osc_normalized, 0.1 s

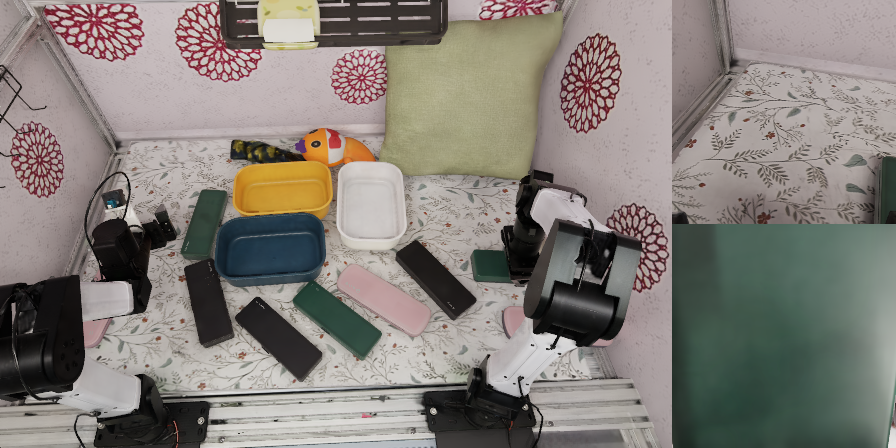R 275 -444 59, -2 -20 -98, -99 11 0, 69. L 399 376 127, 94 22 -27, 24 -97 3, 93. Camera -139 -30 838, 57 -2 -82, -4 -100 0

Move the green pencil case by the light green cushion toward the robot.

[0.001, -0.002, -0.013, 0.000, 0.000, 0.000, 0.39, 0.000, 0.000, 0.000, 0.000, 0.000, 0.000, -1.00]
